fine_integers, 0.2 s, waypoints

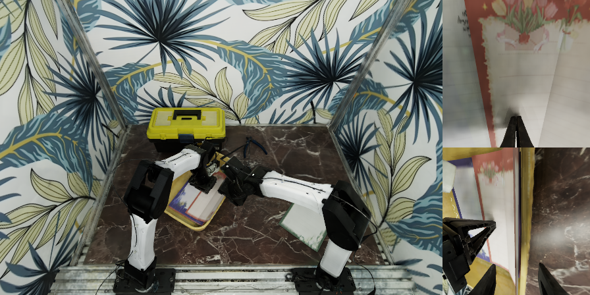R 275 29 99, 23 38 -90, -46 -77 -44, 46. L 327 106 31, -10 -17 -98, -49 -85 20, 0. Camera -112 55 883, 62 -1 -78, -1 -100 1
27513,2919,9857,-25963,7191,-1638,4610,32664,10646,3135,28496,-7633,-756,0

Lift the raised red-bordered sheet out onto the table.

27723,3112,9934,-25923,7190,-1609,4715,31713,9523,2420,27968,-7474,-1303,0
